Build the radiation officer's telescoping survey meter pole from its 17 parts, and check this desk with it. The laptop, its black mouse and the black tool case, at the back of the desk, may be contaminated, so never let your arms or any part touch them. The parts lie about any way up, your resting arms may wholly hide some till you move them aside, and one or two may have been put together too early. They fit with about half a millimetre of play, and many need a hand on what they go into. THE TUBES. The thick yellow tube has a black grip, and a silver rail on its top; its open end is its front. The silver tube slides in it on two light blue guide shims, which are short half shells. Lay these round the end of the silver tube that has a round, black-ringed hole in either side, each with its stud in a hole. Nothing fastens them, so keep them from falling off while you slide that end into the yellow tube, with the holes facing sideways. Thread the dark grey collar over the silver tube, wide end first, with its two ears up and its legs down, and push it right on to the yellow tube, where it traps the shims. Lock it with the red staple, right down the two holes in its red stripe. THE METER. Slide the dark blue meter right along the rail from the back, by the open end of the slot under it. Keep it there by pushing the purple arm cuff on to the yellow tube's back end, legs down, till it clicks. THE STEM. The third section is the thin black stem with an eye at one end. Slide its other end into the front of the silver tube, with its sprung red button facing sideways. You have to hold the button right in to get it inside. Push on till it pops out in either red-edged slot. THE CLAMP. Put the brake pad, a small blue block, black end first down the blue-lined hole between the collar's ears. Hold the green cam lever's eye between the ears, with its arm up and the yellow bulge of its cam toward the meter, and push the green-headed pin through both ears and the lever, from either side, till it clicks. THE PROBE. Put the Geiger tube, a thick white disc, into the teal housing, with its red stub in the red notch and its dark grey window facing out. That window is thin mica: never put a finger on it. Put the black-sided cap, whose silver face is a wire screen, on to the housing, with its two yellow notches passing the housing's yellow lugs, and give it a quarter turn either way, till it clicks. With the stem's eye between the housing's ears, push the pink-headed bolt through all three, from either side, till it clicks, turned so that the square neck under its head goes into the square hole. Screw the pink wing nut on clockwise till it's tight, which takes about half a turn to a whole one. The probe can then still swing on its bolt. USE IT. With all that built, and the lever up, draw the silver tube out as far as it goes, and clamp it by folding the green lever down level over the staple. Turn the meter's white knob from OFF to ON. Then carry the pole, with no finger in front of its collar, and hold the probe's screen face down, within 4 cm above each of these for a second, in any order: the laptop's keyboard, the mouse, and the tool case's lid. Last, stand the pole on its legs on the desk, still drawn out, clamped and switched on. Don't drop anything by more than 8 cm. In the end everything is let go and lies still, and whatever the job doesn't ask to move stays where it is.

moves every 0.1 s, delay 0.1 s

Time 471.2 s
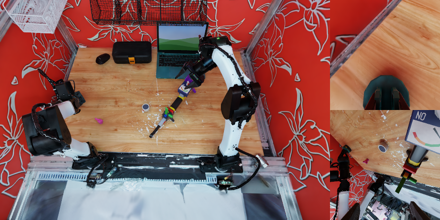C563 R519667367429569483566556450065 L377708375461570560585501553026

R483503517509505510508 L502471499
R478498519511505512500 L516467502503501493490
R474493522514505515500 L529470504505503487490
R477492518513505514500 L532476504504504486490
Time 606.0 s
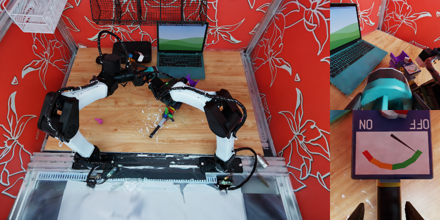C563 R519703364526588541582503442050 L488667388589525539543482412061

R506515504
R507515504
R506514503
R506512502
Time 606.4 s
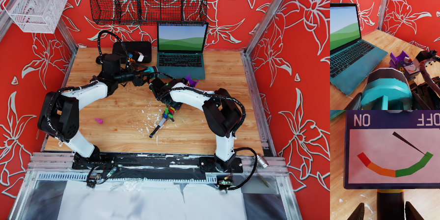C563 R519706366526588541581503442050 L488667388589525539543482412061

R505510501
R505508501
R506508500
R506508500
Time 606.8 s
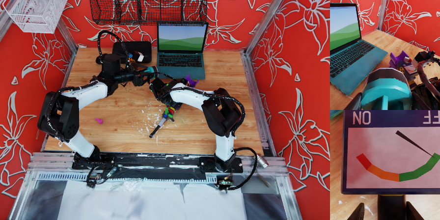C563 R519706366526587541582503442050 L488667388589525539543482412061

R506508500
R505506500
R502504500
R500502499
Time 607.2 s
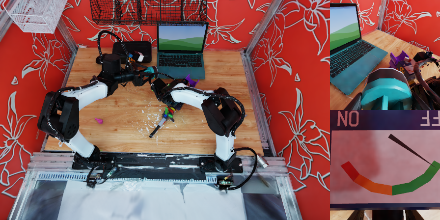C563 R521708366527588540582502442050 L488667388589525539543482412061

R499501499
hold
hold
hold
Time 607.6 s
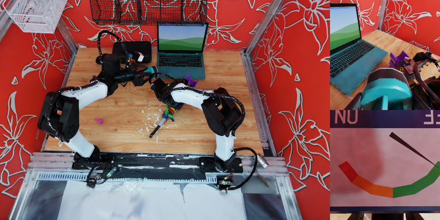C563 R521708366526588540582502443050 L488667388589525539543482412061

R500500499499500501471
R500500499499500501471
R500499500500501501485
R499499500500500501489
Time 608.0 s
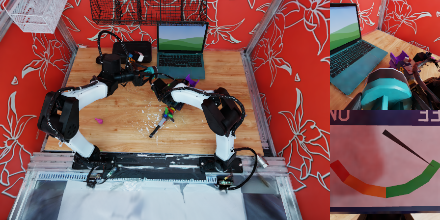C563 R521708365527588539582500443033 L488667388589525539543482412061

R499499500500500501489
R499499500500500501489
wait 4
R499491500
R499483500
R501476500500502501490
R504469501501504501490
R516468501501511500490
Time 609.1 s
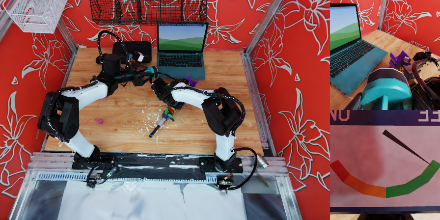C563 R521708365526589537582500442033 L488667388589525539543482412061

R528468502503518499490
R539469504505524498490
R547471505506527497490
R548470505507528496490
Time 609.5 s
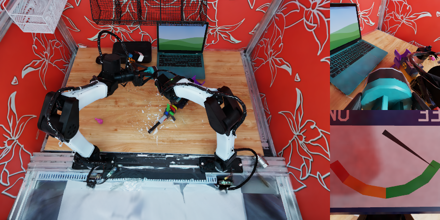C563 R527706365529591529573499431033 L488667388589525539543482412061

R547470504507528496490
R535470504507520495490
R529471504508517495490
R525473505508515495490
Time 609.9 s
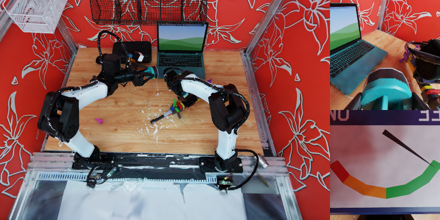C563 R538706364537591519553496415033 L488667388589525539543482412061

R525474507509515496490
R523474508508512495490
R518478507508508494490
R512481505507504494490
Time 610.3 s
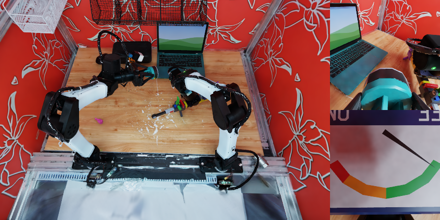C563 R543706364538591514541497409033 L488667388589525539543482412061

R509484505507502494490
R509487505507501494490
R509490505506501494490
R509492505506501494490
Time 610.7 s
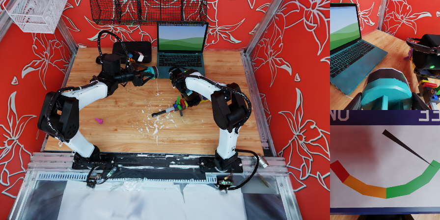C563 R543706364538591514539498408033 L488667388589525539543482412061

R509493505506501494490
R509492505505500494490
R509492504505500494490
R509492504505500494490
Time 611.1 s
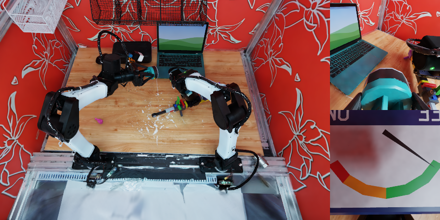C563 R543706365539591515538499408033 L488667388589525539543482412061

R509491504505501494490
R509491505504501494490
R509491505504501495490
R509491505504500495490
R509491504504500495490
R509491504504500495490
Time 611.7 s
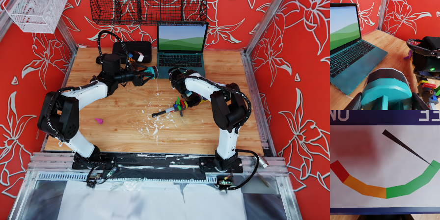C563 R543707365540590516538500408033 L488667388589525539543482412061

R507491504503500495490
R504491503503500496490
R502492502502499497490
R500493501
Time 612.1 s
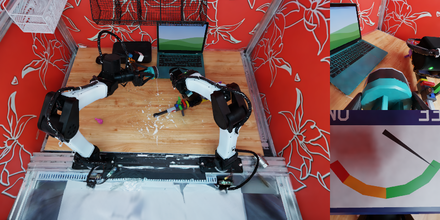C563 R546706365543589517538500407033 L488667388589525539543482412061

R499494501
R498495501
R498495501
R497496502
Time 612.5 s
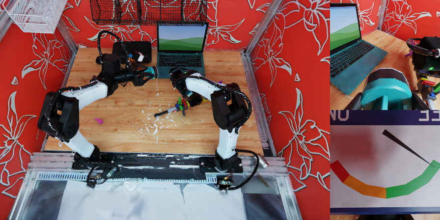C563 R547706365544588517538499407033 L488667388589525539543482412061

R498497502
R499498501
hold
hold
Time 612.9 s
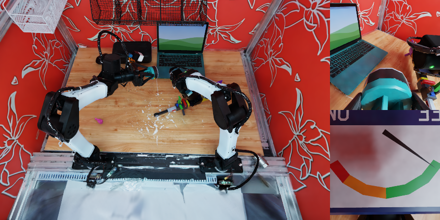C563 R546705366544588518538500407033 L488667388589525539543482412061

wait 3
R499504499
R499507499500500501490
R499508499
R498511499
R498514497499500502490
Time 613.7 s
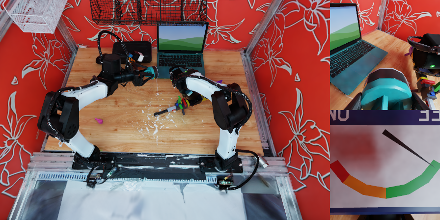C563 R546705366544588519538501407033 L488667388589525539543482412061

R499515497
R499514496
R498511497
R499510497
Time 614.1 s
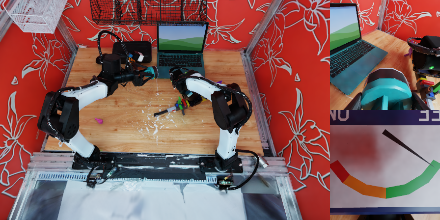C563 R546706366543588519538502407033 L488667388589525539543482412061

R499510497
R499510496
R499509496
R498507497
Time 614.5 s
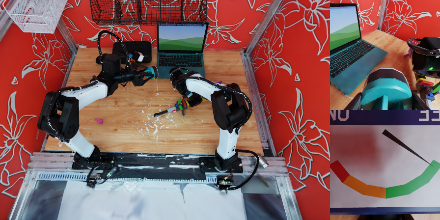C563 R546707366543588519538502407033 L488667388589525539543482412061

R498505498
R498504499
R499503499
R500503499
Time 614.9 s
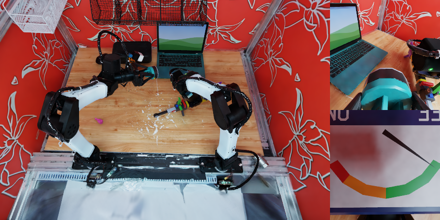C563 R546708366542589519538502407033 L488667388589525539543482412061

R500503499
R500502499
R501502499
R501502499
R501502499
R501502499
R501502499
hold
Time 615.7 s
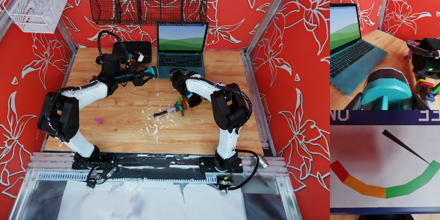C563 R545708366542589519538502407033 L488667388589525539543482412061

hold
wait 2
R501501499499500499514
R500501499499500499513
R500501499499500500510
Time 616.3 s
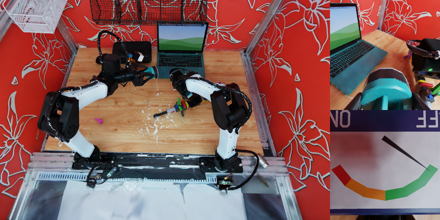C563 R546708366543588519538501408040 L488667388589525539543482412061

R497503499
R496504499499500503500
R495504499499500503500
R492491497
R489478496
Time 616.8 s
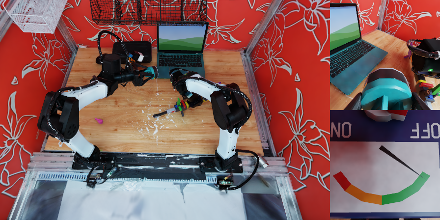C563 R547707366544588519538501408045 L488667388589525539543482412061

R486466495
R485460493
R491471491
R497482490
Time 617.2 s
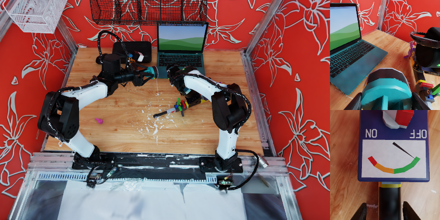C563 R542699367543588520539502408045 L488667388589525539543482412061

R501490490
R500491493
R498492496
R497492497
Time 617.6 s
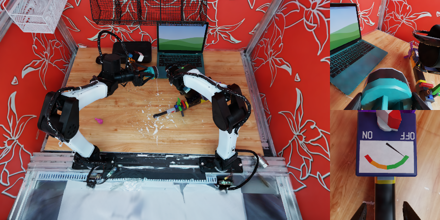C563 R543698365544588517539499408045 L488667388589525539543482412061

R497492498
R498494499
R498497500
hold
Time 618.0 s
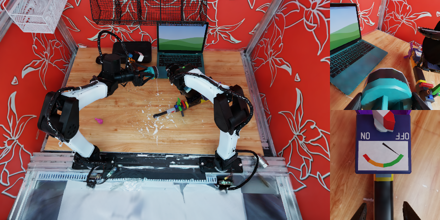C563 R542696364543589518538501407045 L488667388589525539543482412061

hold
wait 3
R513481495502499495493
R527463488504499491493
R541447482507498487495
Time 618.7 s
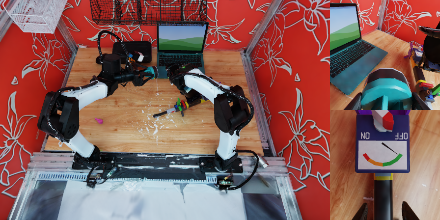C563 R543694363543588518538501408040 L488667388589525539543482412061

R551440479508497483500
R556457477506497480500
R557477477503497478500
R556490479502497477500
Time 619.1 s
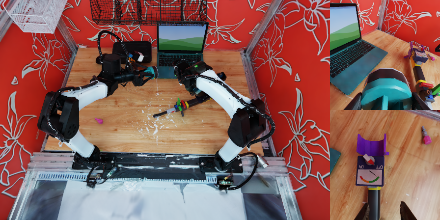C563 R554677357550582529540508409038 L488667388589525539543482412061

R541494488502497482500
R538499491504497483500
R539506492506497483500
R545514489507497482500
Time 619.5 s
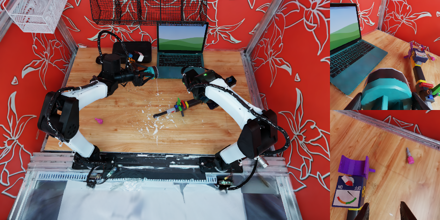C563 R566676350561573532543503410038 L488667388589525539543482412061

R534508495507497486500
R529511499508497487500
R528517501508497487500
R533527495507497485500
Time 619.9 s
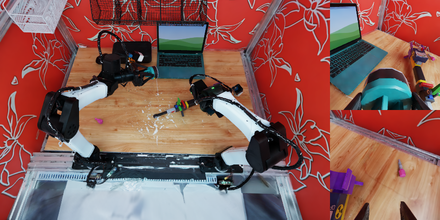C563 R577681345568564536546502411038 L488667388589525539543482412061

R526519499506498488500
R521518503507498490500
R520522505508498490500
R523531499507499489500
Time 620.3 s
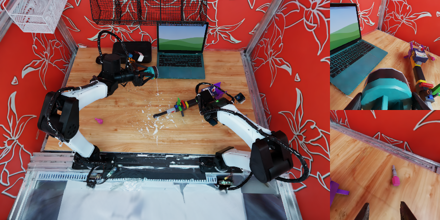C563 R585690342572557539548500412038 L488667388589525539543482412061

R518524500506499491500
R514516504508499492500
R513512506509499493500
R514513503507500493500
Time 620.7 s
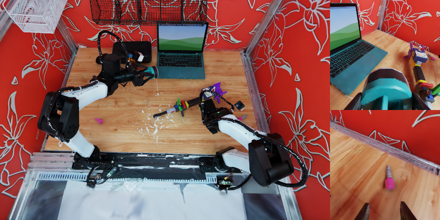C563 R590699340575551542549498413038 L488667388589525539543482412061

R513511502506500494500
R511507503506500495500
R510506502505501495500
R509505501504501495500
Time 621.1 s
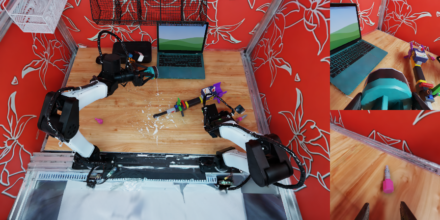C563 R593704339576548544551499414038 L488667388589525539543482412061

R509504501504501495500
R510506498503501495500
R510507497502502495500
R508504498502502495500
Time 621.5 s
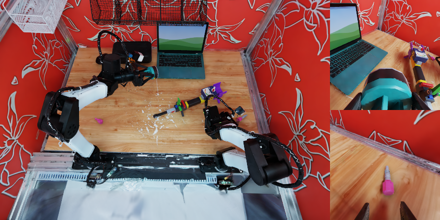C563 R594706340576545546551500414038 L488668388589525539543482412061

R507501499502502496500
R507499498502502496500
R507499497502502496500
R507500496501502496500
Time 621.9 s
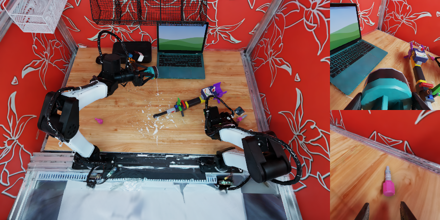C563 R595707340576544547552501415038 L488668388589525539543482412061

R507500496501503497500
R505500497501502497500
R503500499
R502500499
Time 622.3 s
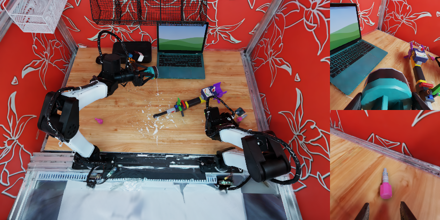C563 R596707339578542546550500414038 L488668388589525539543482412061

hold
hold
hold
hold
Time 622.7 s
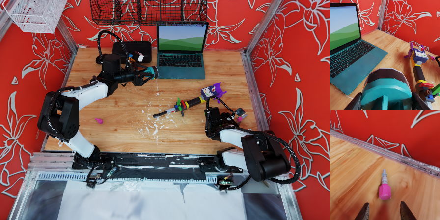C563 R596707339579541546550500414038 L488668388589525539543482412061

R500500500496499507500
R501499501492499513500
R501498502489498519500
R498499505487495523500
R494505503488494518500
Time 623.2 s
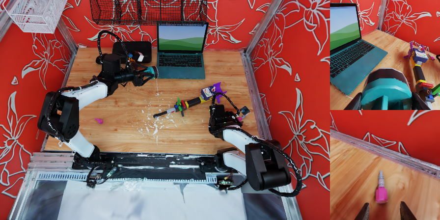C563 R599705339576550542547503412038 L488668388589525539543482412061

R491509501489493512500
R489509500492493507500
R491505502495495505500
R492501504498496504500
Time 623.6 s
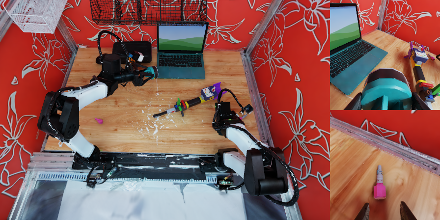C563 R599706338570561539549500413038 L488668388589525539543482412061

R493500505499497504500
R495499505500498503500
R496499504
R498500502
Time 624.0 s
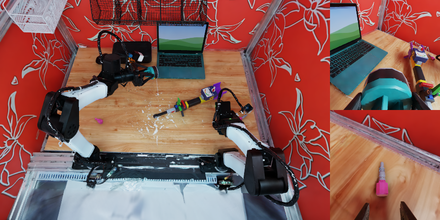C563 R597706339567563539550500414038 L488668388589525539543482412061

hold
hold
hold
R504507504
R507514506
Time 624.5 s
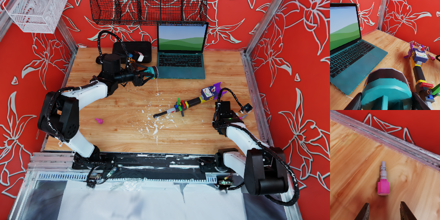C563 R597707339566564539551500414038 L488668388589525539543482412061

R509518507501499499500
R508516504
R508513504
R507510506504500500500
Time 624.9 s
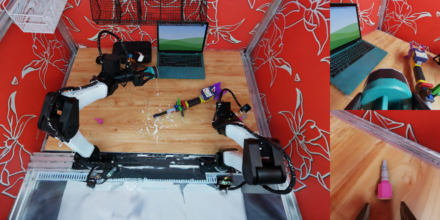C563 R598711341566564539552498415038 L488668388589525539543482412061

R508510504503500500500
R506508502
R506507501
R506508501
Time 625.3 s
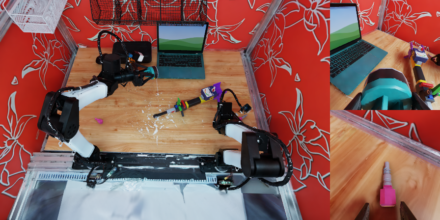C563 R600714343566564540553500415038 L488668388589525539543482412061

R507510499
R506509498
R505506498
R504503498
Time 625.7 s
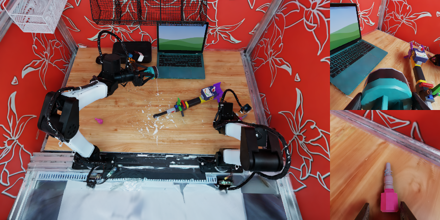C563 R601716343565564541553500415038 L488668388589525539543482412061

R503503496
R503504495
R503504495
R503503495
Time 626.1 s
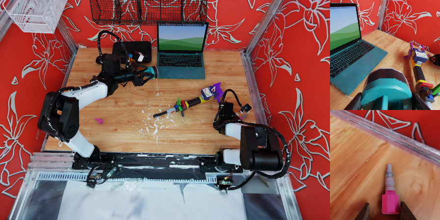C563 R601716344566563541553501415038 L488668388589525539543482412061

R502502498
hold
hold
hold
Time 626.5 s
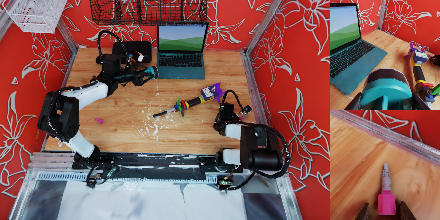C563 R602716343566563541553501415038 L488668388589525539543482412061

R500500499500500500479
R500500499500500500479
R500500499500500500489
hold
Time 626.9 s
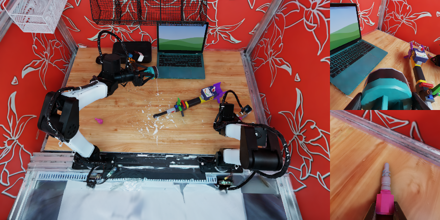C563 R602716343566563541553501415021 L488668388589525539543482412061

hold
hold
R500500499500500500506
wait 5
R499485500 L501485482
R498469501 L502470465
R482454507500494500500 L502459448499499501490
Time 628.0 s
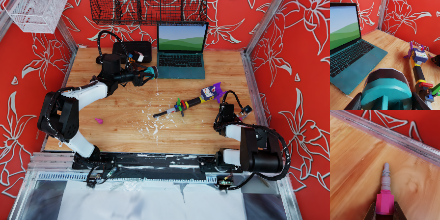C563 R602715342566563541553501415021 L488667387589526539544482412061

R467448512499489499500 L502452440499499502490
R459459509496486499500 L500476452494498507490
R464470501494488498500 L495507467488495512490
R470475498494491497500 L493529480483494516490
